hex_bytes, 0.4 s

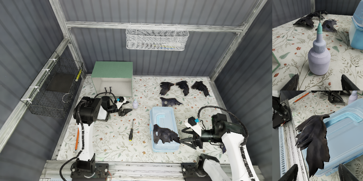R 253 695 249, -81 56 20, 39 26 88, 63. L -47 840 522, 92 21 33, 34 0 -94, 65. Camera 877, 1 78 62, 100 -1 0

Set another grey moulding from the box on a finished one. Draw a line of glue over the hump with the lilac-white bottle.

8338BD8BB7308647A150B8207D38B884281080648D
